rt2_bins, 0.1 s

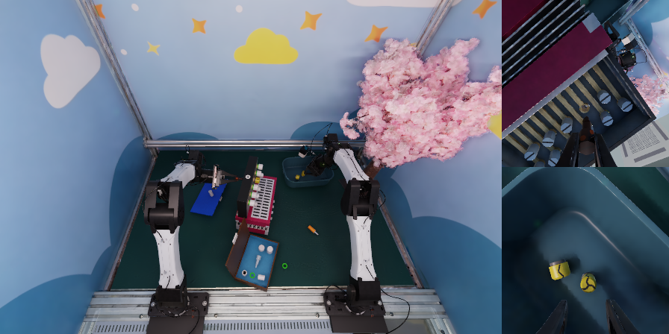R 566 -237 57, 28 39 -88, 79 -61 -2, 38. L 434 124 164, 2 -99 -15, 79 -8 61, 16. Camera -131 65 903, 65 -1 -76, -1 -100 1

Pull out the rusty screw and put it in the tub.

0 128 128 138 128 128 128 152 130 132 128 128 128 130 230
